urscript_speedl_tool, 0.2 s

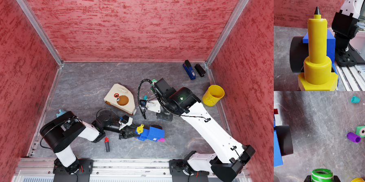R 112 672 299, -8 96 28, 20 -26 94, 21. L -1 800 240, 98 10 -19, -17 -16 -97, 36. Camera 924, -1 85 52, 100 1 0

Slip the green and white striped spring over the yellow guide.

speedl(in_tool([0.002, 0.001, 0.000, 0.00, -0.03, -0.05]), a=5) # right
rq_move(255) # right
speedl(in_tool([0.000, 0.000, 0.000, 0.00, 0.00, 0.00]), a=5) # left
rq_move(255) # left
